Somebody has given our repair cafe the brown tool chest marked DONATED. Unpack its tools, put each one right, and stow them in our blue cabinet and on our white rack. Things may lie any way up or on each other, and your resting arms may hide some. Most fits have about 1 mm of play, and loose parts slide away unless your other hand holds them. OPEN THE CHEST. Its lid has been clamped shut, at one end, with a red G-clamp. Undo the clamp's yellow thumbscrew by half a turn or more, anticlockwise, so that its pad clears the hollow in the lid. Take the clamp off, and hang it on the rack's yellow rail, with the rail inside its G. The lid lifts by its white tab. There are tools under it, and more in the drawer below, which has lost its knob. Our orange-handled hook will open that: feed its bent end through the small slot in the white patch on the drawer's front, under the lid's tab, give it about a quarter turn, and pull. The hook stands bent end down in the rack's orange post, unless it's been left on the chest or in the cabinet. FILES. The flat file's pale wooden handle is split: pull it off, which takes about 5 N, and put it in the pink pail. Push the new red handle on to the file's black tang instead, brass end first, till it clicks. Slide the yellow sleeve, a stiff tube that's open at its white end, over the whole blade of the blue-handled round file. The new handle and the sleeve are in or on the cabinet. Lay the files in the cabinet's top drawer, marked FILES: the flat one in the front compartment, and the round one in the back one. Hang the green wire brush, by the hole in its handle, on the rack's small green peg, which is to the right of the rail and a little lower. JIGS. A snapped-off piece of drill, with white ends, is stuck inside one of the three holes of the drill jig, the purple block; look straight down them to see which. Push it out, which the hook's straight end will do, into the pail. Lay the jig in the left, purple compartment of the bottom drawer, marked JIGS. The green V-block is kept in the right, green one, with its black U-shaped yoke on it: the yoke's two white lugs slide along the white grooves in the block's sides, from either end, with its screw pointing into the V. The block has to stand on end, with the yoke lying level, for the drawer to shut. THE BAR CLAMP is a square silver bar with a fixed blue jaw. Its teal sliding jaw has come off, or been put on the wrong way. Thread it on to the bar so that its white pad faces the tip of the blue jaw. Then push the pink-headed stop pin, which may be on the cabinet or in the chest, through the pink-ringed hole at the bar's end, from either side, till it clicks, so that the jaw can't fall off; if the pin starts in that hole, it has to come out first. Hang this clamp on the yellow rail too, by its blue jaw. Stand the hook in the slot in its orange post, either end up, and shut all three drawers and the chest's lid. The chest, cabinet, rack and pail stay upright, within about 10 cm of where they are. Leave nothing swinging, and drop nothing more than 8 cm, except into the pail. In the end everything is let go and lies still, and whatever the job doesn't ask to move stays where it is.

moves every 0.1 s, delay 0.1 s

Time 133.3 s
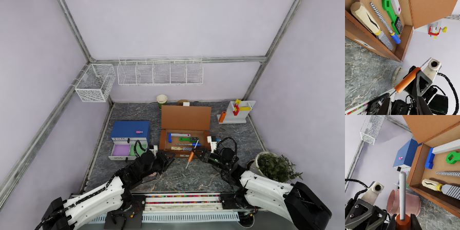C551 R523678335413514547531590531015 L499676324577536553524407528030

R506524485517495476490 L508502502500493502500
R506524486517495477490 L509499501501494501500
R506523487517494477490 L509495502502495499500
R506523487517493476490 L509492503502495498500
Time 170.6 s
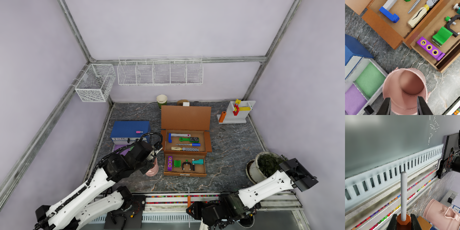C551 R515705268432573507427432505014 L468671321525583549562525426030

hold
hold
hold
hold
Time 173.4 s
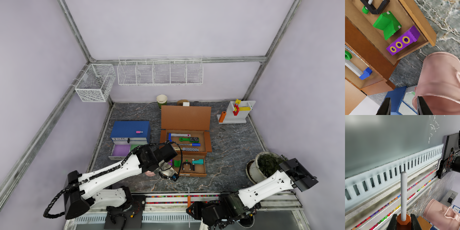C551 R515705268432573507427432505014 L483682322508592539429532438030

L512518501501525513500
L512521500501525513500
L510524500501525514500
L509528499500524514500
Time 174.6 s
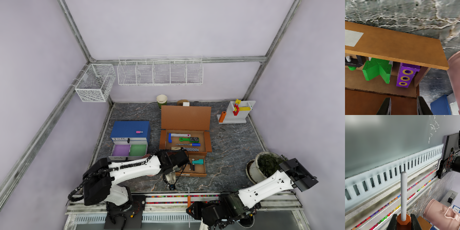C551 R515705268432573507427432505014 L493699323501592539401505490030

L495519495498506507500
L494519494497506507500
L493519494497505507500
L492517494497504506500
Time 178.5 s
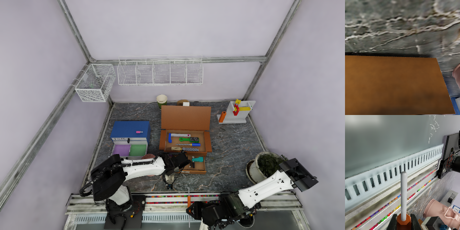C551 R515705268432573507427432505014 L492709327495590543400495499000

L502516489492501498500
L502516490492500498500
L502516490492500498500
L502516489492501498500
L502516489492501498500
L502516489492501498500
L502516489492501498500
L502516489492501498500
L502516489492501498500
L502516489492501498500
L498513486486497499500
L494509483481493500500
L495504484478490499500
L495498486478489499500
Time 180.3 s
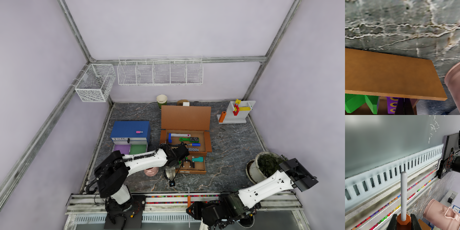C551 R515705268432573507427432505014 L491707326494597523401497487000

L501495488498495499500
L502496487499497498500
L501497487500497498500
L500498487500498498500
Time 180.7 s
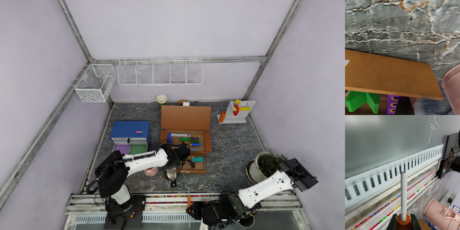C551 R515705268432573507427432505014 L492706323493598520401497483000

L500497488500498498500
L500497489501498498500
L500499486
L499500483
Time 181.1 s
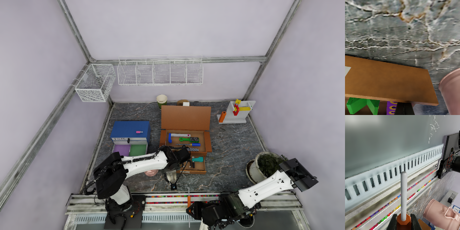C551 R515705268432573507427432505014 L492706321493597522402497482000

L499501484497499499500
L499501486495500499500
L499501488495500499500
L499501488495501499500
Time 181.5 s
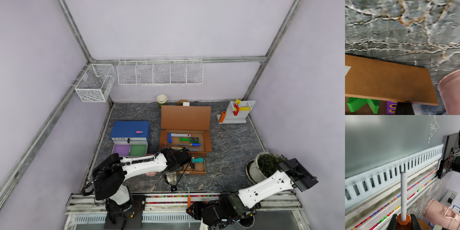C551 R515705268432573507427432505014 L492706320493597524402498482000

L499498493496502499500
L500496498498503499500
L501494501498504500500
L502494504501506500535
L503494507504507500535
L503495509507508500523
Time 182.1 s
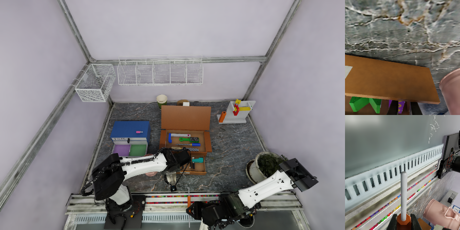C551 R515705268432573507427432505014 L492706320494597525401498485013

L501495510508508500500
L500496512511509500500
L500497512512511501500
L501496512511508500500
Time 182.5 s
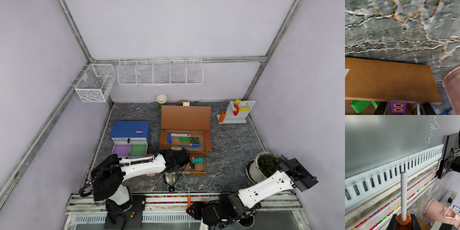C551 R515705268432573507427432505014 L492707321496596529400497493035

L503494510509505500500
L503493509507503499500
L503493509506501499500
L502493509505501499500
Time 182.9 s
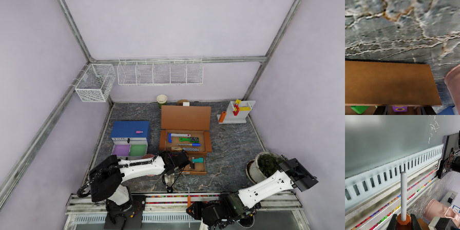C551 R515705268432573507427432505014 L492707321496595532400497498035

L502493509505500499500
L502493508505500499500
L502494507504500499500
L502496505
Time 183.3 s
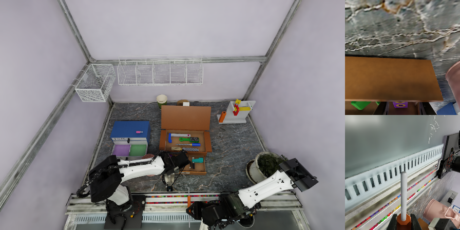C551 R515705268432573507427432505014 L492706322497593536400497499035

L501498502
hold
hold
hold
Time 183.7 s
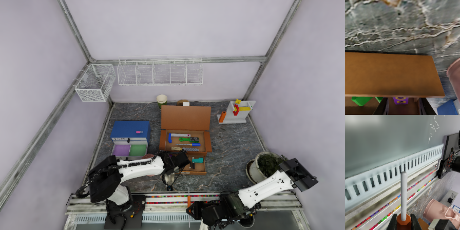C551 R515705268432573507427432505014 L492706323497593537400497499035

L502500502
L503501504500499499500
L504502505500498499500
L505502506
L505503507500497499500
L504505507
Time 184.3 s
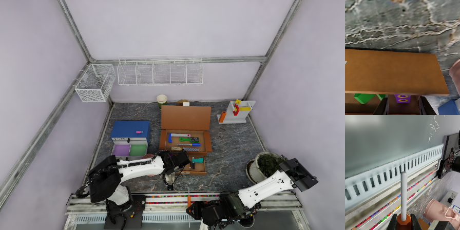C551 R515705268432573507427432505014 L493705324498592538400498499035

L503508506
L503508505
L502509504
L502509503
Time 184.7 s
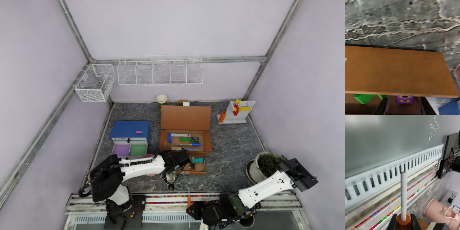C551 R515705268432573507427432505014 L494706325498592538400499498035

L501510503
L500511502
L499514502
L499516501
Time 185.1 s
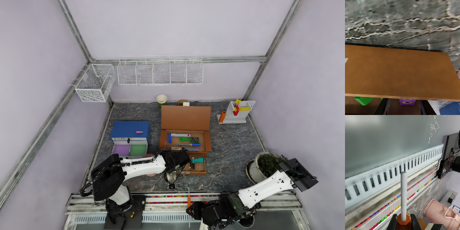C551 R515705268432573507427432505014 L495707326499592539400500497035

L497515500
L495516499498499503500
L493519498498499504500
L492521498497499504500
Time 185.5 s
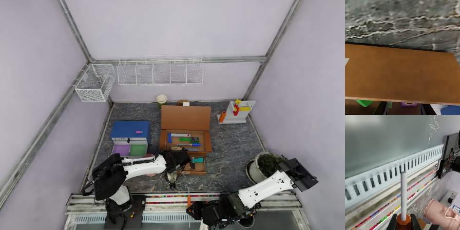C551 R515705268432573507427432505014 L495707327500592540400501497035

L491521497497500504500
L491521496496500505500
L491521495496500505500
L490521494495499505500
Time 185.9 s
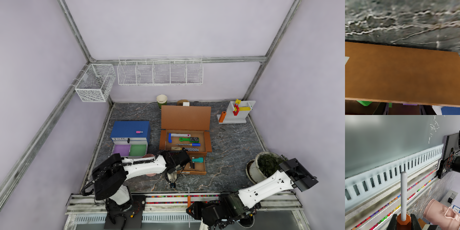C551 R515705268432573507427432505014 L496707328500591541400502497035

L490521494495499505500
L490521494495500505500
L490521494495500505500
L490521494495500505500
L490521493495499505500
L490521493495499505500
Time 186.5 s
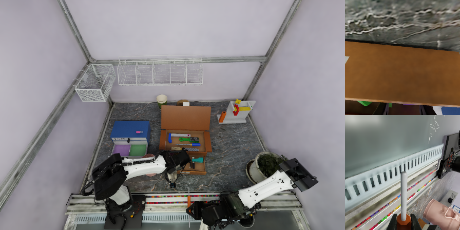C551 R515705268432573507427432505014 L496707328500591542400502497035

L488515493494499507500
L487509492493500508500
L490502494493499507500
L493496496494499506500
L497493497495499504500
L497494495496499502500
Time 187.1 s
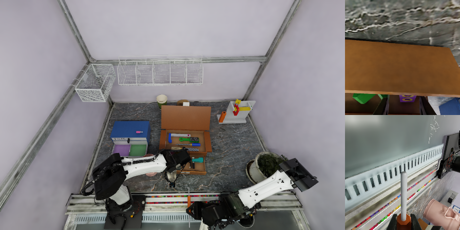C551 R515705268432573507427432505014 L495706328497591540400499497035

L494499493497500502500
L493501492497500501500
L495502493
L496506494
